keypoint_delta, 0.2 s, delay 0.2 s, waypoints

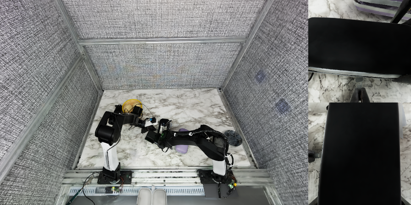R 44 860 390, 7 82 56, 99 0 -12, 81. L -18 859 452, 81 59 -7, -7 -2 -100, 4. Camera 885, -2 77 64, 100 2 0

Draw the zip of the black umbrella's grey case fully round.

R535487486466500468442502528 L491483511490517523486517514
